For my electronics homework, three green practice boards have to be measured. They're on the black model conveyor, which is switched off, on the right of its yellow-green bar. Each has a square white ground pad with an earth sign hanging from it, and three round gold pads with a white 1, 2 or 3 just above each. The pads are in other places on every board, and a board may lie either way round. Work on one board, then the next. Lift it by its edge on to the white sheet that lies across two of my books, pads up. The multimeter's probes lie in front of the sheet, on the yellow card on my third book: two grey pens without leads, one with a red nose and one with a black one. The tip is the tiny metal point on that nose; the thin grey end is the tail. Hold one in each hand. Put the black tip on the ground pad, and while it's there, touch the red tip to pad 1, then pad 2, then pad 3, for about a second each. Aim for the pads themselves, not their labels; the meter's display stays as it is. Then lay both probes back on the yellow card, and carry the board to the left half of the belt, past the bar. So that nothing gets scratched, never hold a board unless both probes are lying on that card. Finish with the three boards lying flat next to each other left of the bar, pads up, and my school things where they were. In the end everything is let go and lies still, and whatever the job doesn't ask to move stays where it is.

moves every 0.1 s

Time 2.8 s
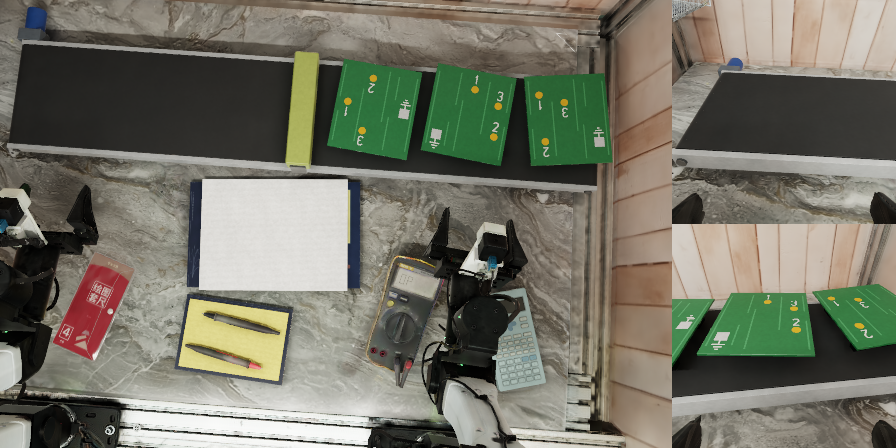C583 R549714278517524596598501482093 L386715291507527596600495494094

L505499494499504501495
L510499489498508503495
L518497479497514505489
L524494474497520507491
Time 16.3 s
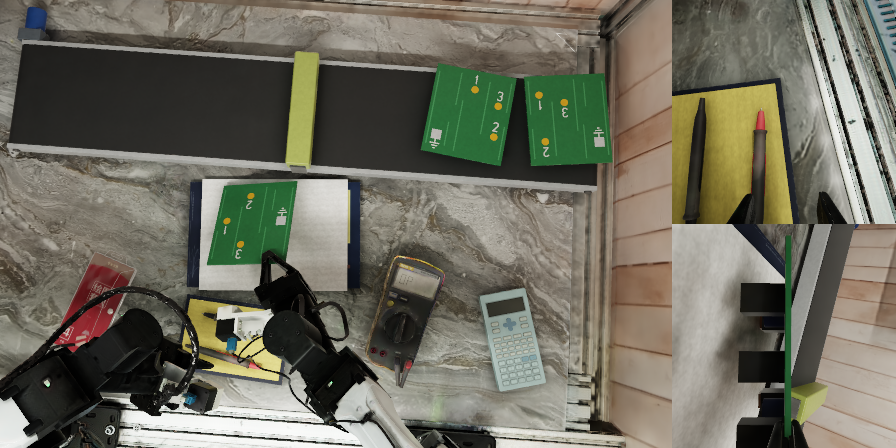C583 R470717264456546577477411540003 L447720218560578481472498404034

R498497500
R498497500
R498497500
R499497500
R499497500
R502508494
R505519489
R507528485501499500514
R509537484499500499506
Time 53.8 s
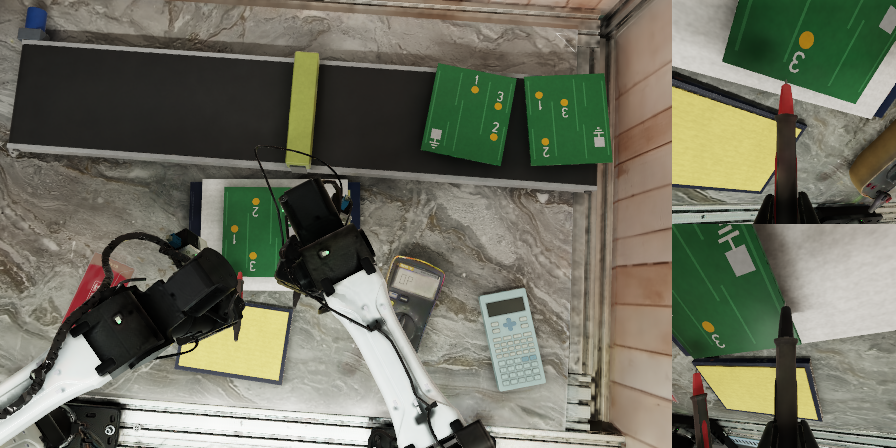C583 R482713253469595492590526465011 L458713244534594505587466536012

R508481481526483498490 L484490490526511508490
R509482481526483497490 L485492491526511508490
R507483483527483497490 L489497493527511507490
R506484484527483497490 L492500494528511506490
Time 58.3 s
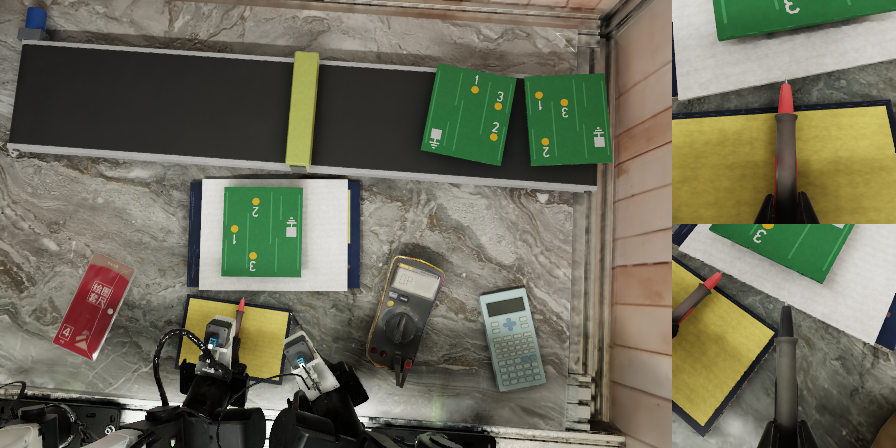C583 R487719225470576557588499547011 L453734231516577561598497478012

L497513499499500505490
L498509499499500503490
L499507499
L499506499499500502516
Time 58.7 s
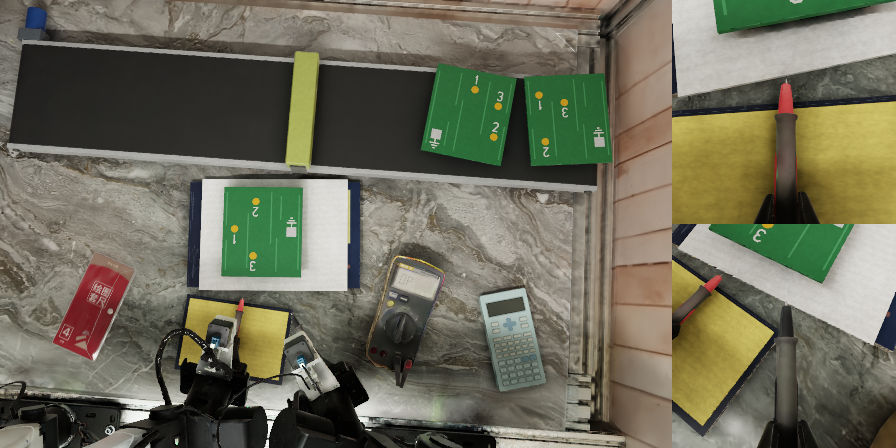C583 R487719225470577557588499547011 L453735231515578561598499478012

L499506499499500502516
L499506499499500502513
L499506499
L499505499
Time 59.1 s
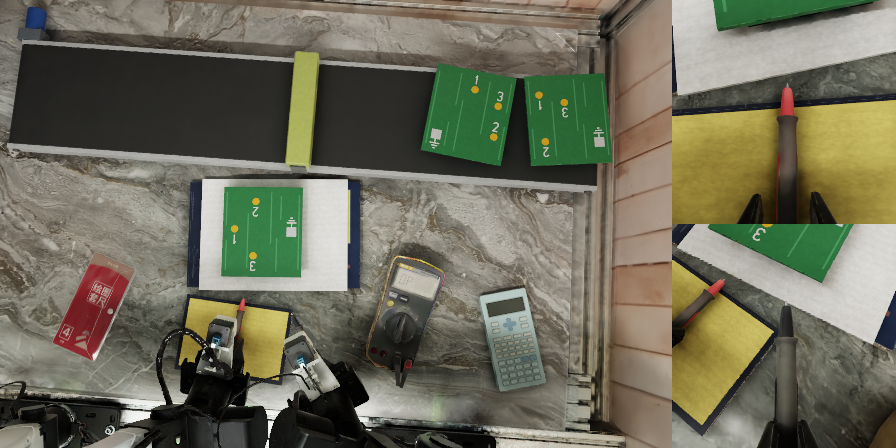C583 R487719225471577557588499547011 L452735231514578561598500478026

L500504499
hold
hold
L503493500500500497500
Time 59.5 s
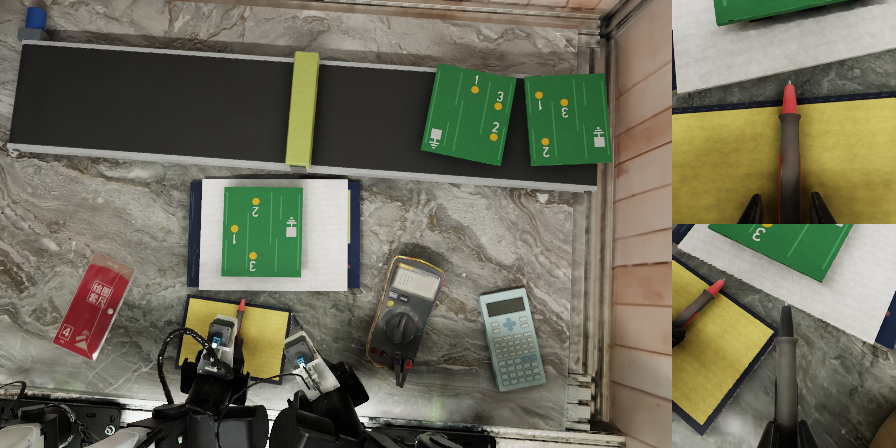C583 R487719225471577557588499547011 L452736231513578561598501478026

L506485500500500494500
L504474502501501491500
L502464505502502489500
L490462510504506494500
L476468514506508502500
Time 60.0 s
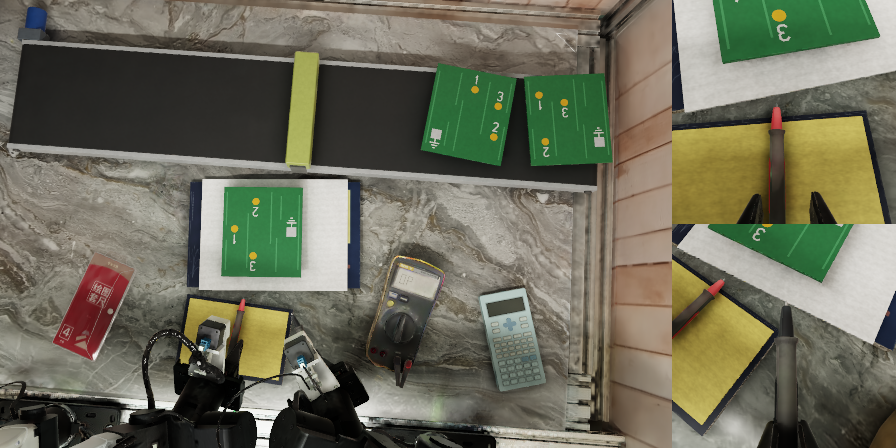C583 R487719225471577557588499547011 L454727231522575562597491476026

L474482514505507506500
R493502501500504501490 L470486515506509511500
R487504501499507502490 L467487516507510513500
R483504503500510503490 L464485517508511514500
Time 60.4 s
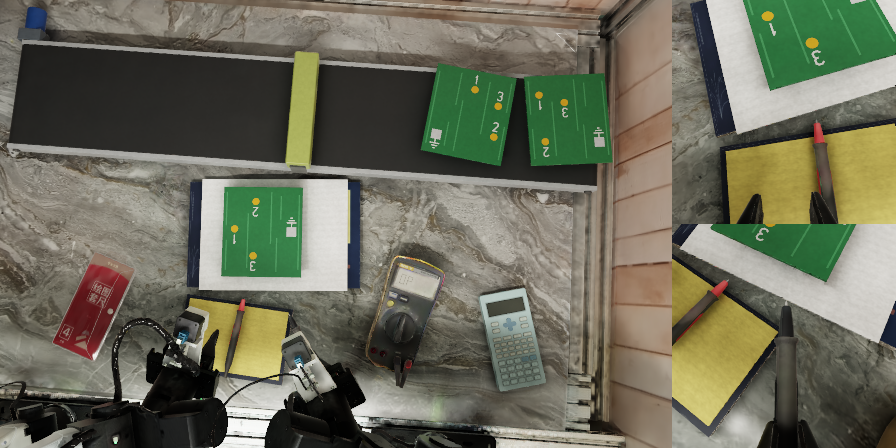C583 R485720224472578556589500545011 L444721236521574564595501468026

R474506505500516506490 L463482518509512514500
R467506507501521508490 L462483519510513516500
R470501508502519510490 L469488515508512514500
R467501510503522511490 L476490513508512514500
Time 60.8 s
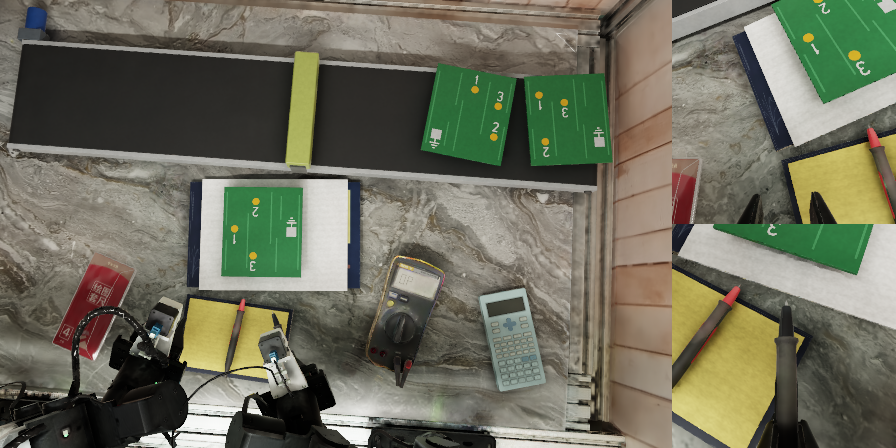C583 R476724224478579558595502532011 L433716242519571568590515460026

R467504510503525511490 L482492511509514513500
R468510509503524508490 L488495509509514512500
R475515507502522505490 L495496508510514510500
R492518505502516500490 L504494508510514508500
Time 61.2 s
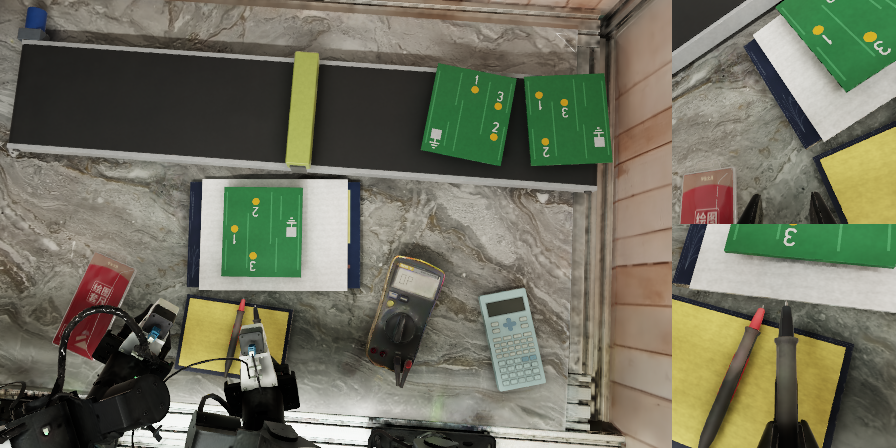C583 R465727226485578561599508513011 L428716243518569570581530449026

R502520504502511496490 L506494509511514506500
R510519502502506493490 L506491510512513505500
R511517501502504492490 L506490510512513504500
R510513501503502493490 L508489510512512503500
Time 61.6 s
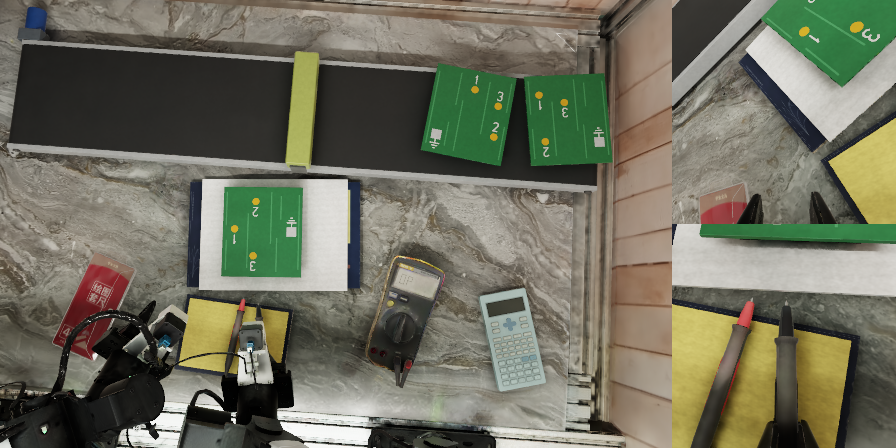C583 R465732226491579561600506508011 L429717244521567571571540442026

R509511501503502493490 L508489511512512503500
R509509501503501494490 L508489510512512503500
R509509501503501494490 L508489510512513502500
R508507501503501495490 L509488509512513502500
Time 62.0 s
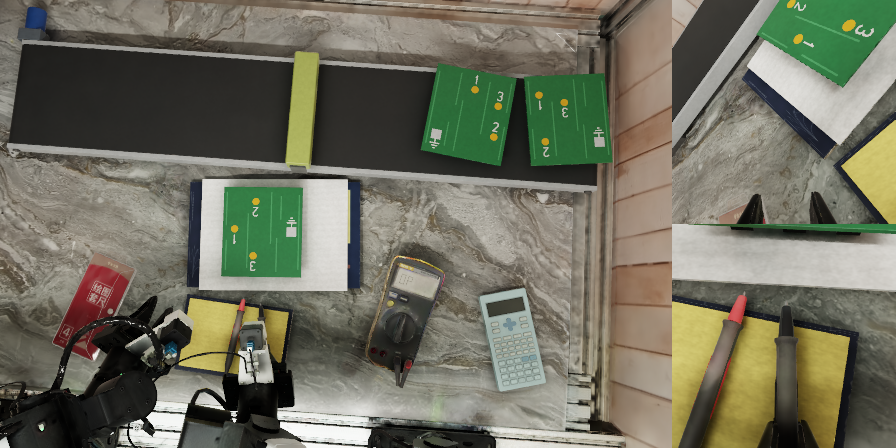C583 R465734226493579560600503507011 L429717246524562574558552437026

R508506501503501495490 L510488509512514502500
R508505501503501496516 L511487509512514502500
R507504501503501496516 L511487509512514501500
R507504501503501496513 L511487508512514501500
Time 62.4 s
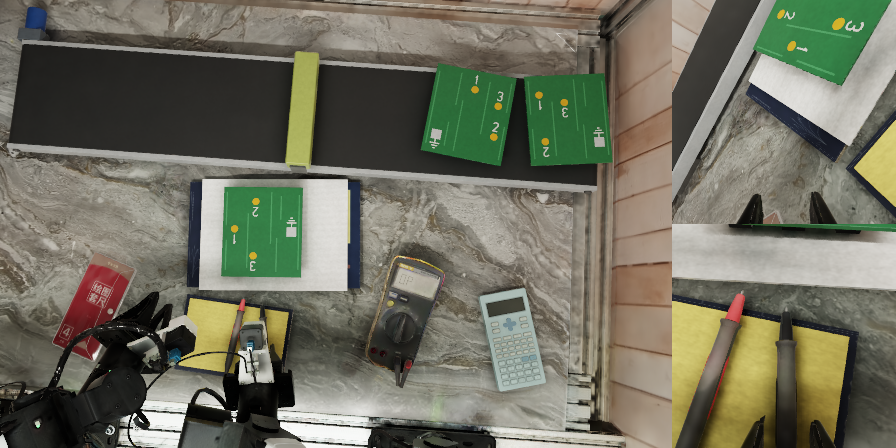C583 R466734226494579561600502507026 L429718248529559575545561435026

R507504501503501496500 L512486508512514501500
R505497502503501499500 L512486508512514501500
R503490502503501502500 L512485508512514501500
R503479503503500505500 L512485508512515500500
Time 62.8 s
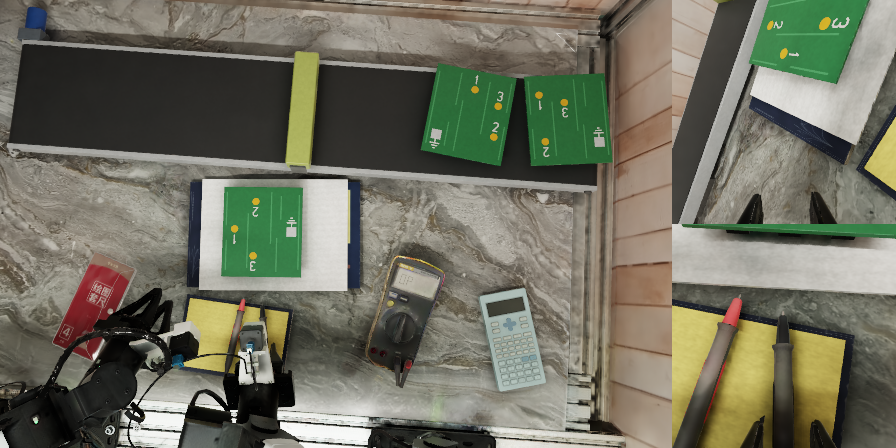C583 R466734226495578563600502506026 L429718249533557575531569435026

R504470504504499508500 L513484508512515500500
R517467508505497503500 L513483508513515500500
R532471511506496496500 L514483507513515500500
R532485509504496492500 L513483505511512498500
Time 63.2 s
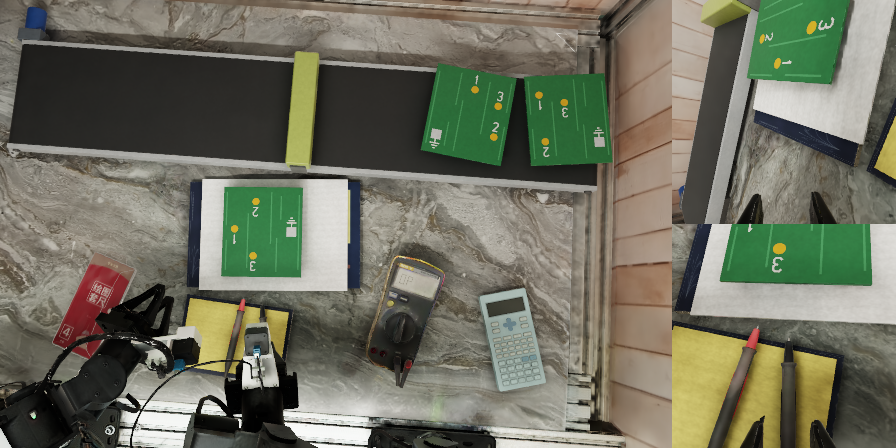C583 R467723228487574566599510509026 L430719250538554574518575436026

R540492510504496487500 L517484505511511497500
R543494511504494484500 L520486504511511497500
R549493512505494483500 L521488504511511498500
R551489514506493483500 L526490503511512498500
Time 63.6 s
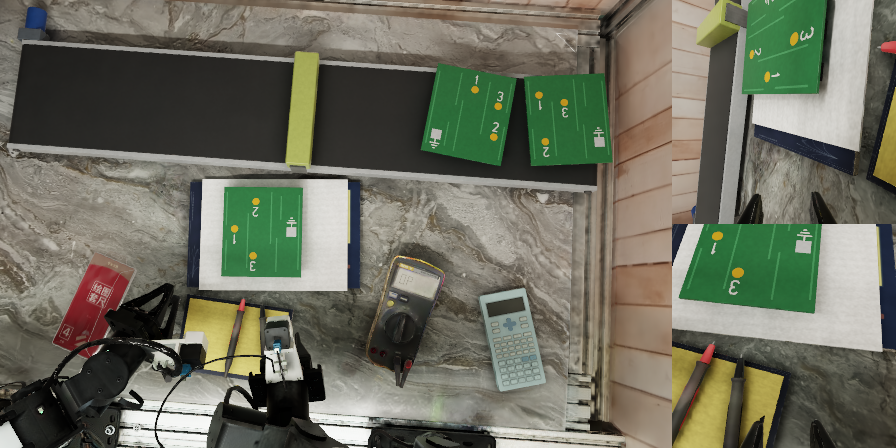C583 R478719232492571570599500512026 L433720251542554573506579439026

R550489513506492482500 L531490503512513498500
R549491512505492481500 L534490503513513497500
R546492511505492481500 L535489502513513496505
R542494510504492482500 L534485503514512495505
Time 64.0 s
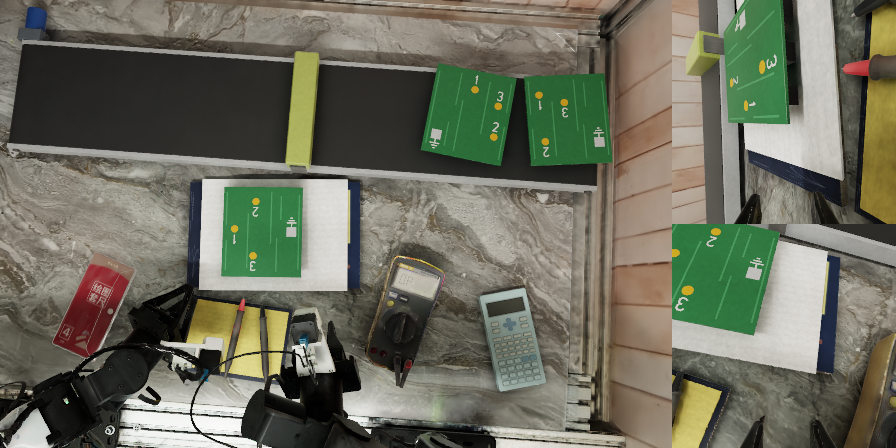C583 R492715237497567574598487516026 L440726250546554570492581443029

R537496508503493483500 L532483503513511493500
R531498506502493485500 L529480503512509492500
R523500503501494488500 L525478504510507491500
R520502502501495489500 L523477504509506491500
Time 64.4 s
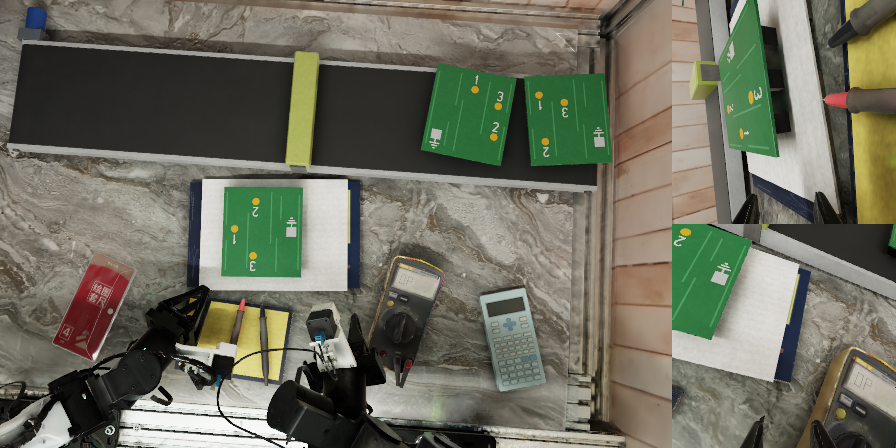C583 R500712239500565576595476520026 L444728250550552569484584448030

R517502502500496491500 L521478504508505491500
R516503502500497492500 L521478504507505491500
R515503502500497493500 L521478504507505491500
R514503501500497494500 L521477504507505491500
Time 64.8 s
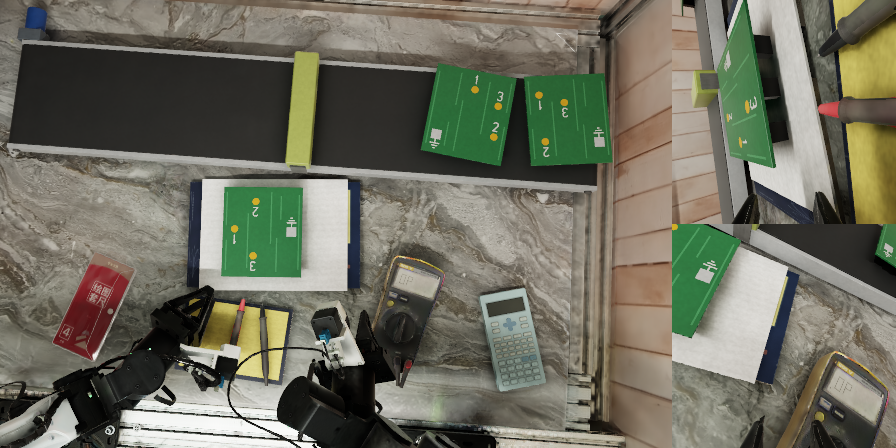C583 R503711240503564577593470522026 L446729249551552569481585451030

R513503501500497495500 L522477504507505490500
R512503501500497495500 L522477505507504490500
R509504500500497496500 L521476505506503490500
R506505499499498498500 L519474505506503489500
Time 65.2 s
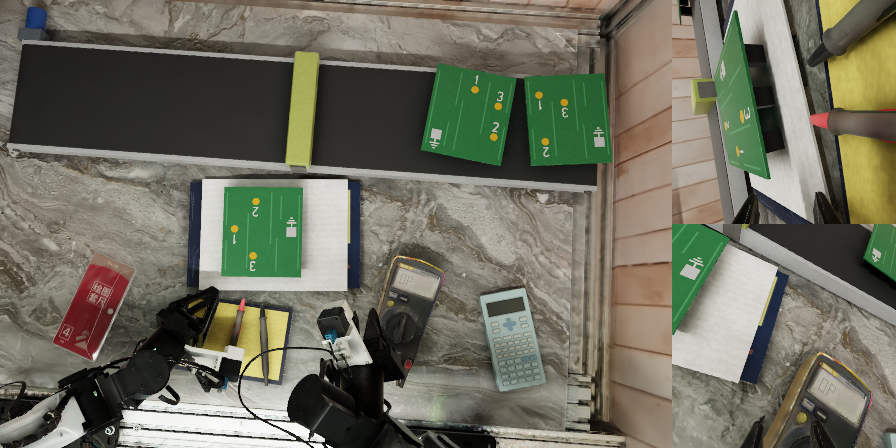C583 R506710241504563578591466522026 L448730249552551568478585453030

R503505499 L518473506505502489500
R502505499 L516475505505502489500
R502505499 L515476505504502489500
R502505499 L515476505504502490500
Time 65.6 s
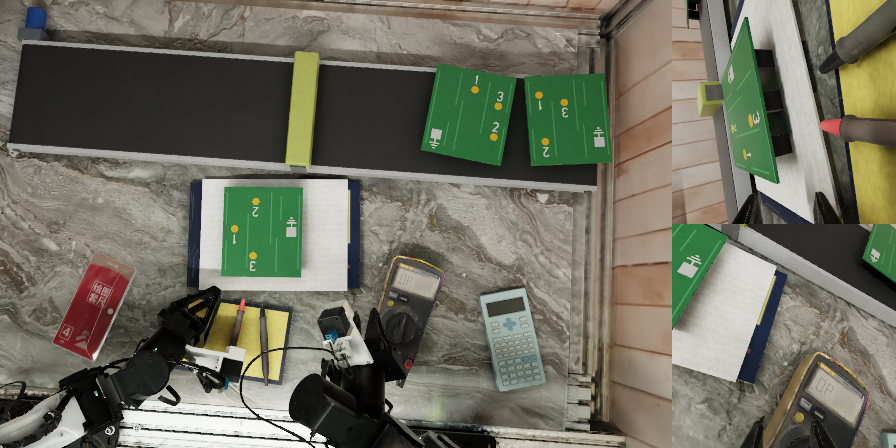C583 R507711241505563578591465522026 L449728249554549569480586454030

R501505499 L513478505504501491500
R499503499 L510482504503501492500
R497502500 L505488502502500495500
R497501500 L502493501501500497500
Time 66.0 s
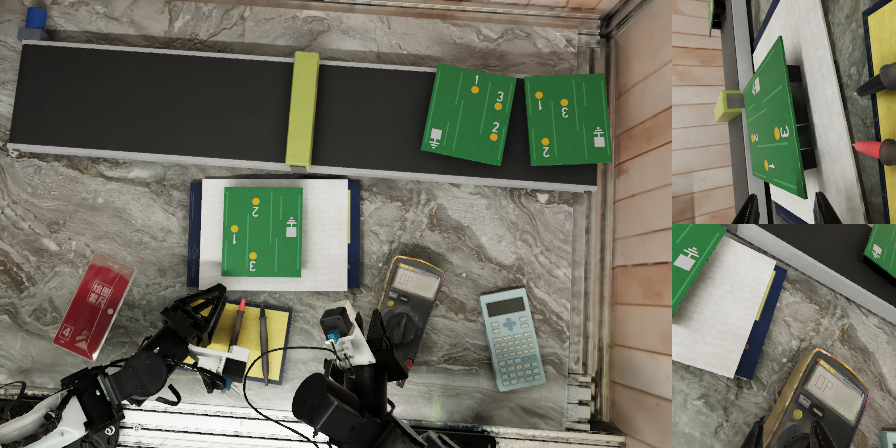C583 R507712241505563577591465523026 L452724250557544569485589456030

R498500500 L501496500
hold
hold
hold
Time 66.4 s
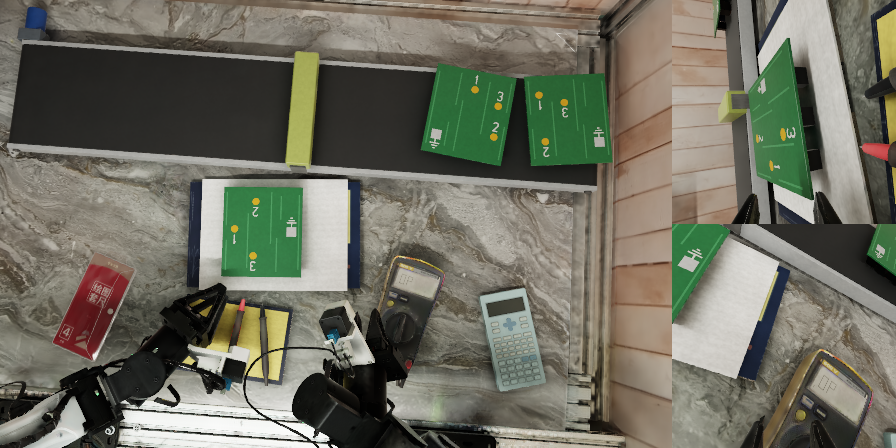C583 R507712241504564577591466524026 L452723250558543569486589457030

hold
L500506503502501503500
L501511505504503505500
R503500503501499499500 L504518508507505509500
R505501505502498498500 L505522511509506511500
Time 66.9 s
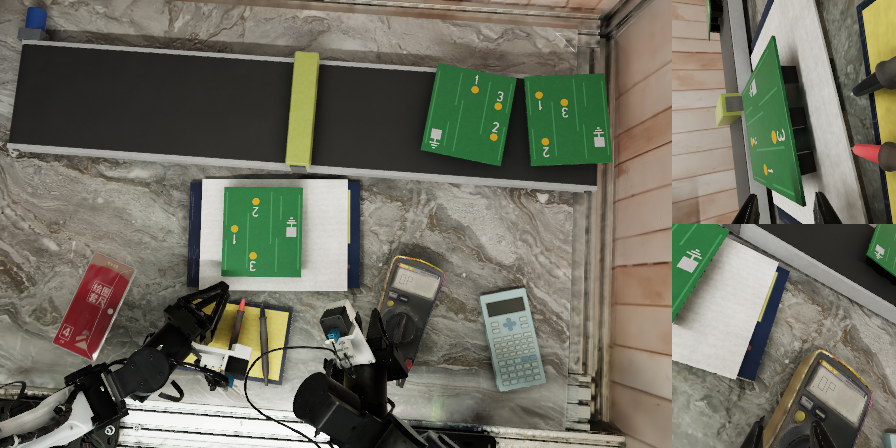C583 R508712241504563577591466524026 L452727252557544569480589460030

R509501509503496496500 L509516514509506509500
R509501511504494495500 L513509516508505505500
R510500514504493494500 L516502517506503502500
R508500515505492494500 L516502517504502501500
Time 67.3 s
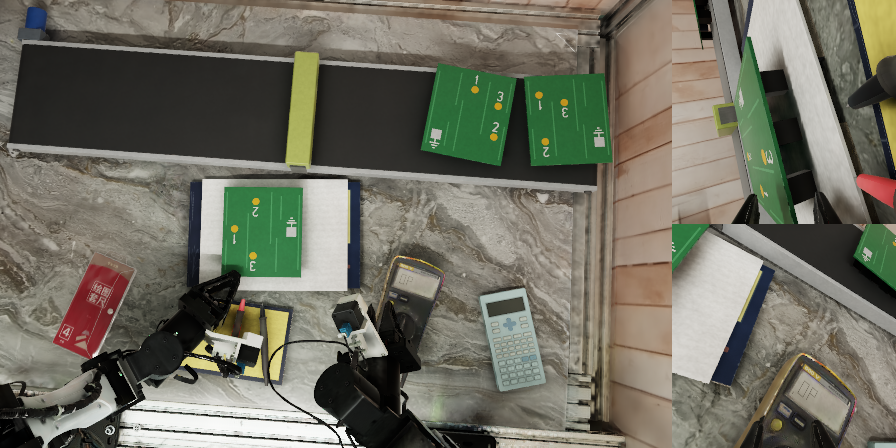C583 R513713244505561579589461524026 L457730257557543570474590466030

R507499516505491494500 L513505515
R506498516506490494500 L510509513
R506497517506489495500 L506510509
R505496517507489495500 L504508506
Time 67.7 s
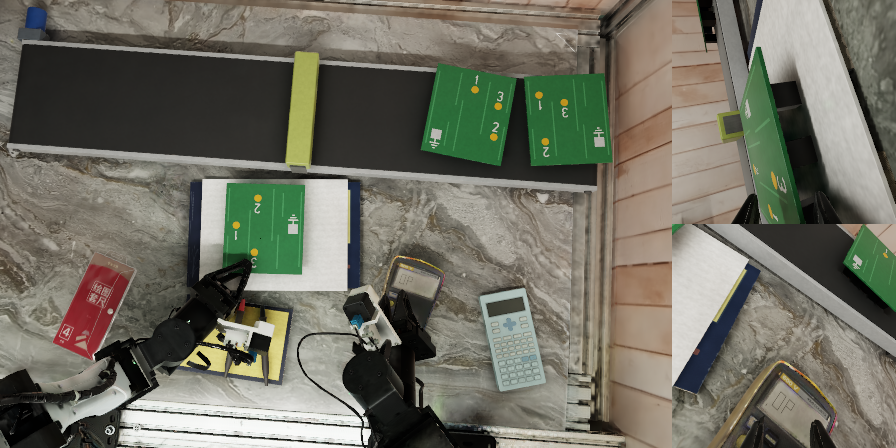C583 R519715248505558581585454527026 L461730261558542570474591468030

R504496518507489495500 L501507503
R502495518507488495500 L499507502
R503494519508488495500 L499506502499501502494
R503492519508488496500 L499505502499501502494
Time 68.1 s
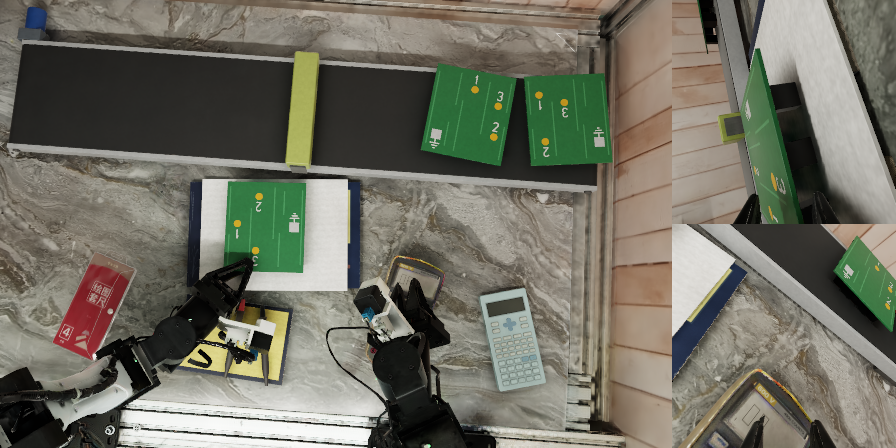C583 R523716252504555584580449530026 L461730261558541570474591468027

R503493519508488495500 L499501502499501502488
R502492519509488495500 L500498502499500503488
R502493519509488495500 L501492504499500503488
R503493519509488495500 L503485506500500502491
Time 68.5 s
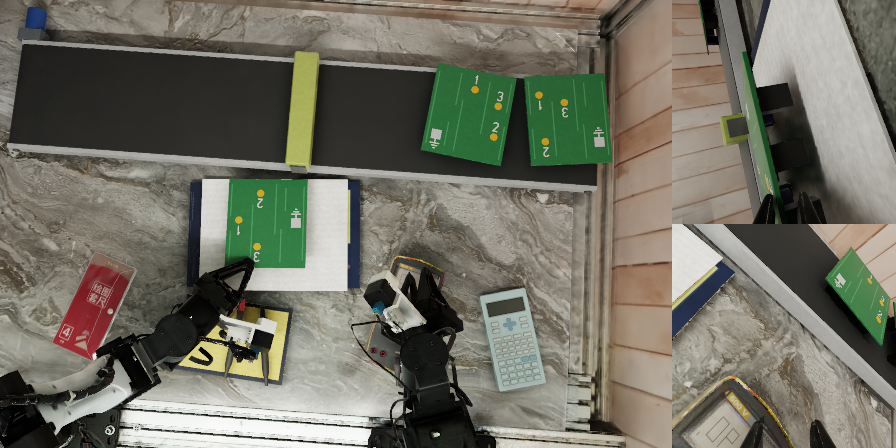C583 R528717257501551586575443533026 L462728262559542570474591468010

R503490520510488496500 L504477508500500501493
R503489521510488495500 L504475509500500502495
R503489520510488495500 L500473505501500502495
R502489520510488495500 L497472501502501502500
